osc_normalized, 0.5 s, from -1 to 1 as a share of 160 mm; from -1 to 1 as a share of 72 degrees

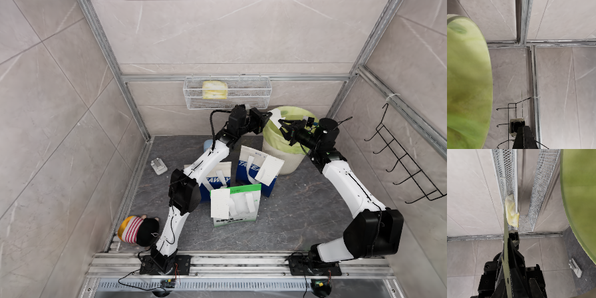R 455 -174 377, 77 63 -7, -6 -4 -100, 20. L 503 -131 387, 55 -84 2, -1 2 100, 0. Camera -122 62 887, 65 1 -76, 0 -100 -1

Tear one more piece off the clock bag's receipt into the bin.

[-0.004, -0.002, 0.009, -0.003, -0.005, -0.006, 1.00, 0.001, -0.003, 0.001, 0.001, 0.003, 0.000, 1.00]
